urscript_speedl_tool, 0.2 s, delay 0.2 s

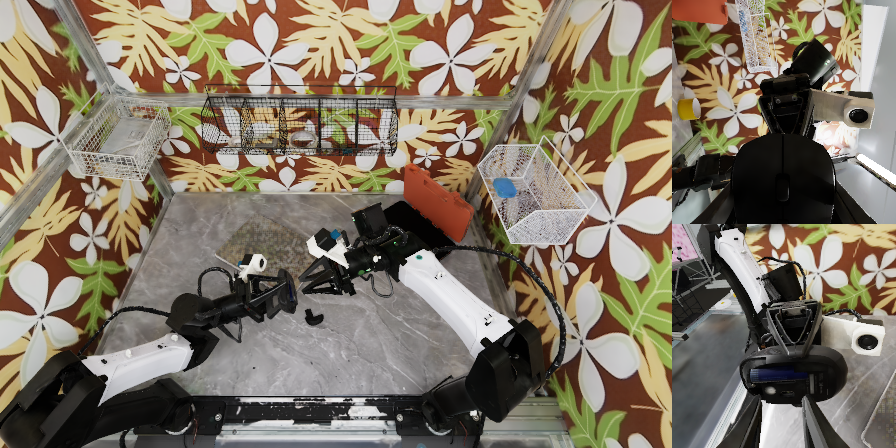R -57 588 317, -92 25 -30, -26 17 95, 29. L -102 608 317, 94 -26 23, -26 -97 -4, 57. Camera 882, 1 78 63, 100 -1 0

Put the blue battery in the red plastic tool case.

speedl(in_tool([-0.009, -0.016, -0.004, -0.11, 0.06, 0.72]), a=5) # right
rq_move(199) # right
speedl(in_tool([0.000, 0.000, 0.000, 0.00, 0.00, 0.00]), a=5) # left
rq_move(173) # left
